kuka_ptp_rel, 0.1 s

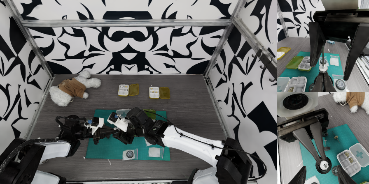R joints 53 82 57 -17 -13 -10, 220 45 182, 27 71 -65, 93 -36 0, 50. L joints -17 85 20 59 66 7, 229 66 168, 8 -99 -7, -100 -8 0, 1. Camera -109 -33 892, 62 -3 -79, -2 -100 2

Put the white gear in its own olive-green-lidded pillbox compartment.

R: PTP_REL {A1 -0.05, A2 0.04, A3 -0.08, A4 0.09, A5 -0.13, A6 -0.16}
R: GRIP(50.0)
L: GRIP(0.0)
